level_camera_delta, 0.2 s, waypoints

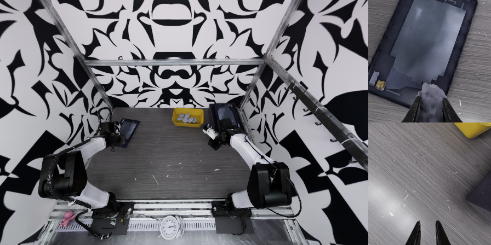R 172 699 387, -31 90 32, 73 1 69, 21. L -423 744 439, -9 85 52, 99 0 17, 29. Camera 801, 0 78 62, 100 -1 0

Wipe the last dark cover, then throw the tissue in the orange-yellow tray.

R500500500500500500501 L500490503503499501471
